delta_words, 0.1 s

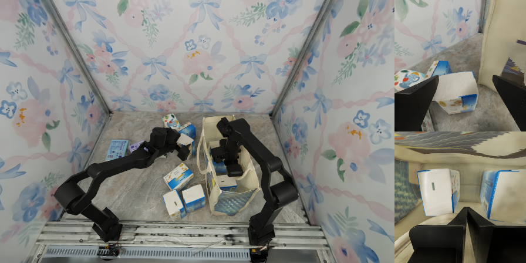R 148 708 378, -1 99 -12, -10 11 99, 0. L -64 688 513, 60 42 68, 72 8 -69, 85. Camera 867, 1 77 63, 100 -1 0

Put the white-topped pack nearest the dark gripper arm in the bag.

R right 1 down 5 near 11 tipnear 1 open 1 L right 1 down 3 away 9 tipnear 2 ccw 2 open 1
